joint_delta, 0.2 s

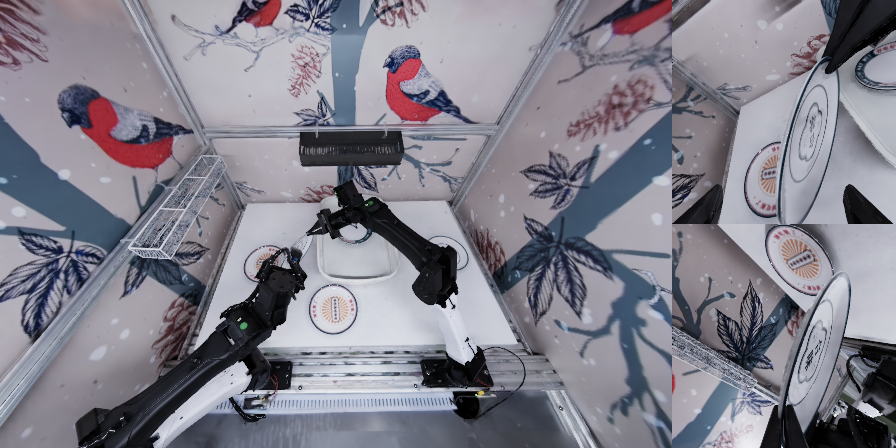R joints 38 133 133 -45 -48 102, 375 149 240, -10 88 -47, -72 -39 -57, 4. L joints -42 42 34 -19 -43 11, 264 221 233, 94 8 -34, -10 -87 -49, 83. Camera -50 61 794, 64 0 -77, -1 -100 -1

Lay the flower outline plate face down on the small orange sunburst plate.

R500489490502502497496 L500500499501500501501
